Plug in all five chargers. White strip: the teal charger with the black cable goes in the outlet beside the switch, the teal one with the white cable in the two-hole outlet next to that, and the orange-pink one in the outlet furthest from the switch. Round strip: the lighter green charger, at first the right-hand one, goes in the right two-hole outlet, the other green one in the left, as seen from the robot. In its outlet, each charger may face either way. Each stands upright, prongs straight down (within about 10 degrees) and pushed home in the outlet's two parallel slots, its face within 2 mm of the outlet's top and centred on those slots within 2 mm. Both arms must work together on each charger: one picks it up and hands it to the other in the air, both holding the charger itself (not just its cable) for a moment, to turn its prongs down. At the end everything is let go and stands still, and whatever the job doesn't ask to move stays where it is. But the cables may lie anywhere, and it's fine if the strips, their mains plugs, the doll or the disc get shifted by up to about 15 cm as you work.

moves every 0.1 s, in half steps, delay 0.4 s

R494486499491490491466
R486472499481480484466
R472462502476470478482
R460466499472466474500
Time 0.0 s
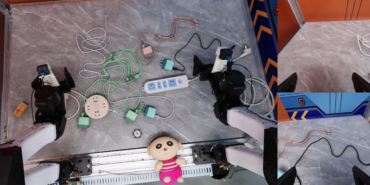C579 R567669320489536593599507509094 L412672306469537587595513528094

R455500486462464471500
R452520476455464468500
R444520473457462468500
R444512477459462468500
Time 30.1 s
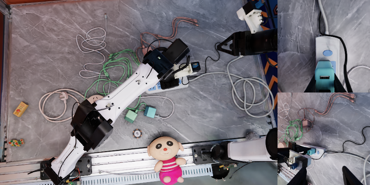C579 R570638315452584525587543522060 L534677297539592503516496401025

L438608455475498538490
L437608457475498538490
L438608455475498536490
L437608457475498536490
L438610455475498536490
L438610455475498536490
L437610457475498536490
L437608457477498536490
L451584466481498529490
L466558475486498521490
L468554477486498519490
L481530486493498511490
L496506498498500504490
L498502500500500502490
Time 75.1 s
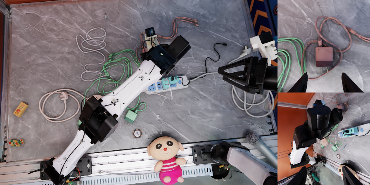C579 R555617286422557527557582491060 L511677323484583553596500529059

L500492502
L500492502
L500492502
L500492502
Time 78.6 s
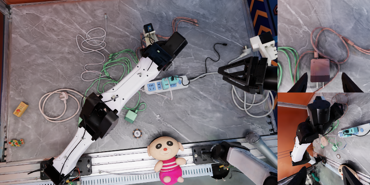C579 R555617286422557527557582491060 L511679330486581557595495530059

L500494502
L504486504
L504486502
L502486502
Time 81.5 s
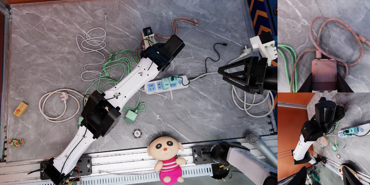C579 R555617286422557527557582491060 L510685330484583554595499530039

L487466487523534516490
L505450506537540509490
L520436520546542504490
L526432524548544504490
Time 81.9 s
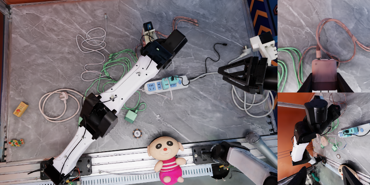C579 R555617286422557527557582491060 L508678327484582554596501527039

L524430526548544504490
L522430524548544506490
L520430520548544506490
L518428520548544504490
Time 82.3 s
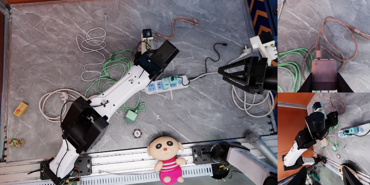C579 R555617286422557527557582491060 L505677325489577563599507510039

L517428517548544504490
L519426516548546502490
L517426515546546502490
L513424517546546502490
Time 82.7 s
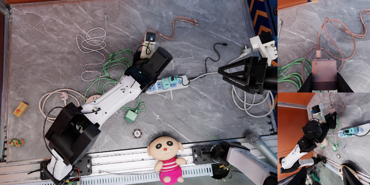C579 R555617286422557527557582491060 L505673325501564576598514487039

R480504522508488499500 L513422515546546500490
R462506545516478495500 L513422511546546500490
R462506547516478495500 L517428510538536497490
R461506561521476494500 L516428505538538497490
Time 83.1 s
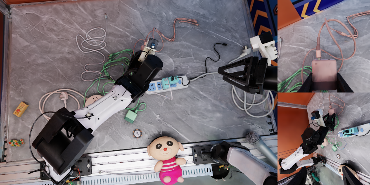C579 R555617286422557527557582491060 L505671324513555583593522471039

R458506569525474492500 L514428503540540497490
R463504559523478494500 L510436499534534497490
R461510561525474492500 L508434501536534497490
R458512563527472492500 L510430497538538497490
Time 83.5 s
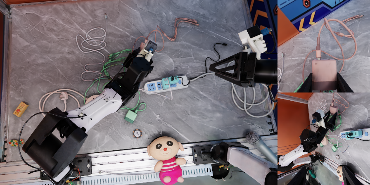C579 R550619289420556521558582501060 L504667325526545585585530458039

R461510555525476492500 L508434495534534497490
R457516557527474492500 L506434495536536497490
R455518560527472490500 L507432493540540497490
R461514555525474492500 L507438491536534497490
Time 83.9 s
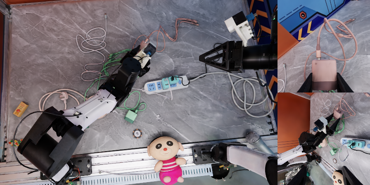C579 R542619299419556515558579518060 L503665325539537584576539448039

R455522556527472492487 L505436488538536499490
R453528554527470490487 L507434487540540499490
R458522547525474492492 L507438487536536499490
R454530550525472492500 L501438486536536499490
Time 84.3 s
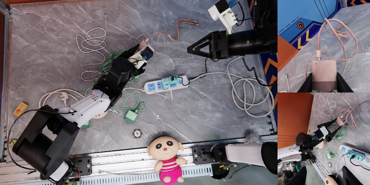C579 R535621307419557510557575535060 L501663325550531581567546442039

R452536550527470490500 L502440482538540501490
R458530543523474492500 L504446480534536499490
R457540536521474492500 L502448480536536499490
R459542529521474492500 L504450476534536501490
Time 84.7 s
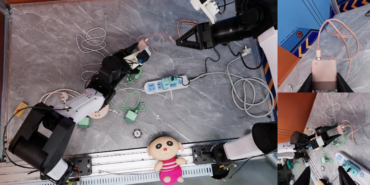C579 R528625314419559505553569549047 L500660326560524576557554438039

R459542531521474492500 L504456476534536501490
R470536522515480493500 L504464478528528500490
R477536514512484495500 L508468481522522498490
R481534508510486495500 L510474481516516497490
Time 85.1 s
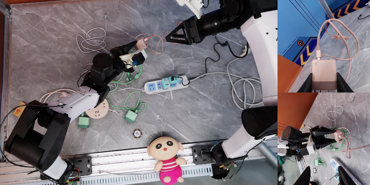C579 R521629320421561501547561563047 L499657325570518569547562437039

R479534510510486495500 L507476485514512495490
R479538510508488495500 L503478488512508495490
R481536512508488495500 L503478488512506495490
R483530511508490495500 L501482490510504497490
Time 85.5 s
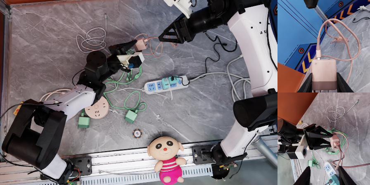C579 R517632322422562498543556571047 L498655324575515564540567437039

R483528511508490497500 L501486494506502497490
R483528511508490497500 L500486498
R485526511506492497500 L500488500
R489522509504494496500 L498494500
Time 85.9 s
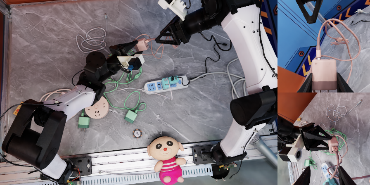C579 R515635323423563496540553575047 L499654323577513562539568438039

R491518509
R493514507
R493514507
R493514507
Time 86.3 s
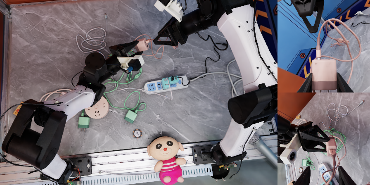C579 R514638323423564495537551578047 L499653323578510562539569439039

R493514507
R494512505
R496508502
hold
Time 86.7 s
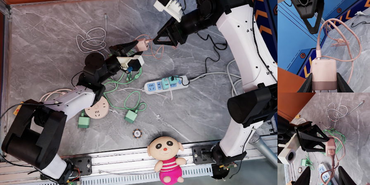C579 R513638323424564495537550579047 L499652322578510562539570440039

hold
hold
hold
hold
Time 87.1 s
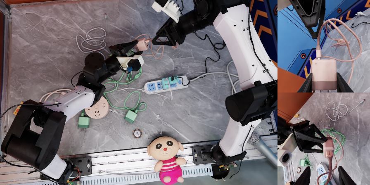C579 R513640324424565494537549579047 L499652322578510562539570440039

hold
R491510509500500498500
R480520520500498496500
R470530518
R469538507
R476532498494502497500
R480528498494504497500
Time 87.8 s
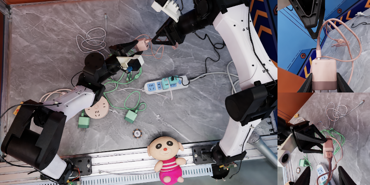C579 R512640325424565495536548580047 L499652322578510562539569439039

R484526499496504498500
R486526499496504498500
R488524497494504497500
R488518499
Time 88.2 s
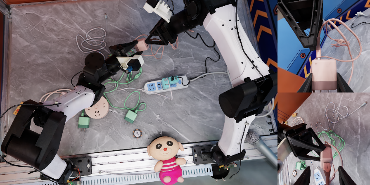C579 R507644326425566494535547581047 L499652322578510562539569439039

R488518499496504500500
R490522497494504499500
R494520496494504499500
R498512498
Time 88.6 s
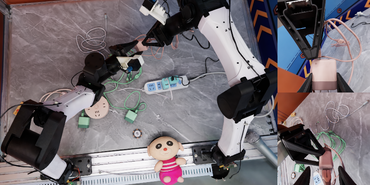C579 R504646326426567494535547581047 L499652322578510562539569439039

R500508498
R502506496
R502506496
R503506494
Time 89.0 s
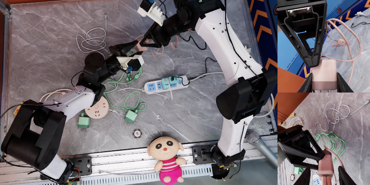C579 R502648326426567494536547581047 L499652322578510562539569439039

R502502496
hold
R500496498
R500496498
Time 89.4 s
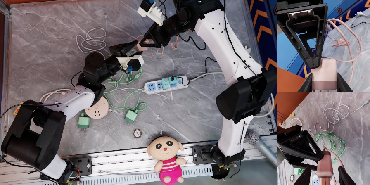C579 R502649326426567494536547580047 L499652322578510562539569439039

R500496498
R500494500
R500494500
R500494500
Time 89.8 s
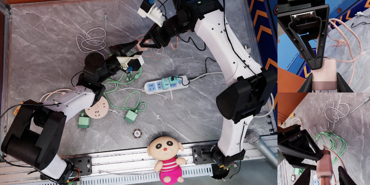C579 R503650326426567494537549579047 L499652322578510562539569439039

R500494500
R500494500
R500494500
R500494500
R500494500
R500494500
R500494500
R500496500
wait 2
R500500500500500500460
R500500500500500500460
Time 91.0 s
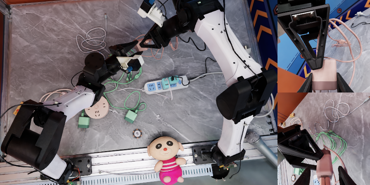C579 R503649326426567494537549579047 L499652322578510562539569439039

R500500500500500500475
R500498500500500500477
R500498500500500500477
R500498500500500500477
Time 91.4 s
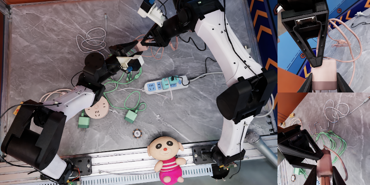C579 R503649326426567494537548579025 L499652322578510562539569439039

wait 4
L500500500500500500521
L500500500500500500521
L500500500500500500520
hold
hold
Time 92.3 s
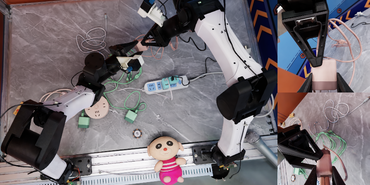C579 R503649326426567494538548579024 L499652322578510562539569439040

hold
L478498480
L455496462
L436492446
R501508494505490488490 L437484442494492497500
R501516488508482477490 L443484437486484495500
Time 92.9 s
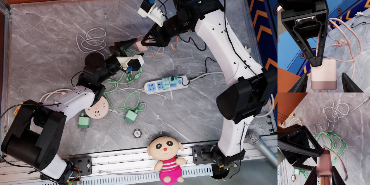C579 R503649326426567494538548579024 L499653322578511562539569439059

R501520488508482479490 L466490453486486495500
R504550482503478470490 L462502457476480494500
R512576477497476462490 L454520454466474495500
R513572485495482467490 L463528461468478497500
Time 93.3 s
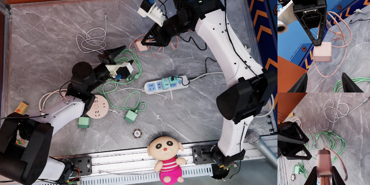C579 R503646326428569496537543582024 L487652312575513565542567439059

R516568479497478464490 L460526456466476495500
R518562477499476462490 L454532452462472495500
R513556483499480468490 L464538455466478499500
R516562477497478464490 L464534451466476497500
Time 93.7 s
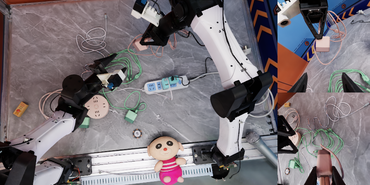C579 R502647324437578494532533589024 L480649305568516572551560439059

R518566473497476460490 L460540446462474497500
R518562481497482466490 L466546451464478499500
R518562477499480464490 L462542447462476499500
R520562476503478460490 L459548442458472498500
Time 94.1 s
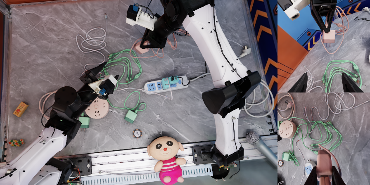C579 R502648322449585493527524593024 L474648298559521578561552440059

R519556486503482468490 L466552449462478501500
R517556483505480466490 L463554443460474501500
R522556482507478462490 L457560436456472500500
R521548486505482468490 L465556445462476501500
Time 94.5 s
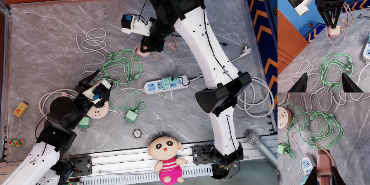C579 R502651320460592493521517596024 L469648291551528581569543441059

R517536485511480467490 L459552438460474501500
R517526487515478465490 L454560432456470500500
R519524490511482471490 L463554443462476503500
R519520488511480467490 L457546438462472501500
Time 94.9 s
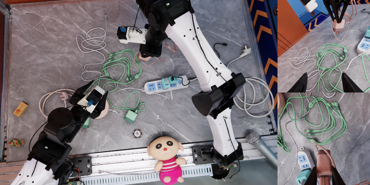C579 R503657316477597494512509599024 L463650282542538582578532446059

R523518486511478463490 L453552434458470502500
R523518486509482469490 L463542445464476503500
R524520480509480465490 L459530442466472499500
R528522478511478461490 L453526438466468499500
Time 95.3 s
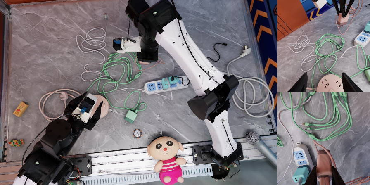C579 R503660315488599498504502600024 L458653274535547581584524450059

R525516486511484469490 L462524447470474499500
R527516470503486470490 L455530440468470501500
R530520454494490471490 L449536435464466501500
R530520458494494475490 L460528446472474502500
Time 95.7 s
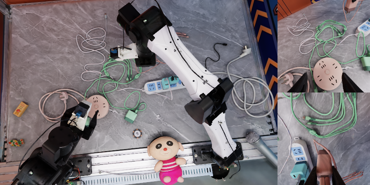C579 R504661312502600503494497600024 L453658266527559576589515458059

R524514472496496482490 L456530450472472502500
R519508488497500488490 L458532452474474502500
R520504496499502490490 L462530453474474502500
R520504496499502490490 L469522463482480502500
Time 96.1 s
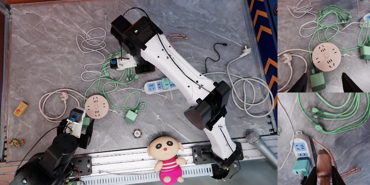C579 R505664307513599505486497599024 L449663257519569570594507467059

R520504496499502490490 L474524474482482502500
R520504496499502492490 L477526484486484503500
R518504496497502492490 L481528486486486505500
R514504495497502494490 L483532487484490505500
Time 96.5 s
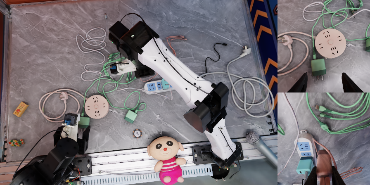C579 R505665305516599505484498599024 L444667251513576563597502478059

R508502497 L485534485483490507500
R504502498 L485536485483492507500
L487534483483494507500
L489534485484494505500
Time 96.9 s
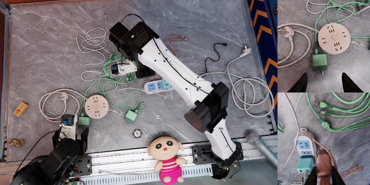C579 R507665304519598504484499599024 L443669249511579561599499484059

L491526487486496505500
L493520489488496505500
L495514492492498505500
L495512492492500505500
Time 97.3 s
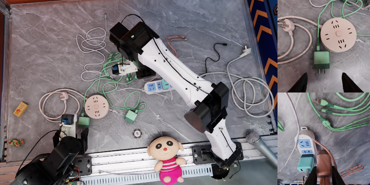C579 R507665304520598504484499599024 L441673248508582557599498489059

L495512492494500505500
L495512492494502505500
L495510492494500503500
L495508494496500504500
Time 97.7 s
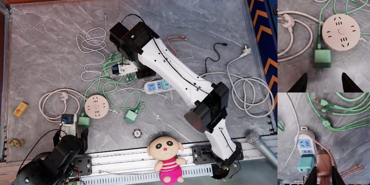C579 R507665304520598504484499599024 L441674248507583555600498491059

L497506494
R502504498 L496506496
R502504496 L496504496
R500504496
